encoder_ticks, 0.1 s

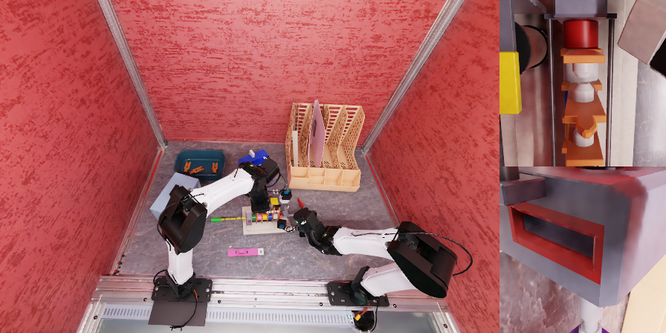R joints 47 83 26 9 33 -59, 280 -143 53, 78 2 -63, 62 6 78, 18. L joints -41 106 86 -60 10 42, 266 25 122, 2 -25 -97, -100 -9 0, 15. Camera -135 86 872, 63 0 -77, 2 -100 2
2587,2997,2339,2148,2428,1375,18,1576,3250,3032,1364,2162,2521,15

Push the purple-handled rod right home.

2596,3006,2350,2158,2414,1377,15,1576,3250,3032,1364,2162,2521,0
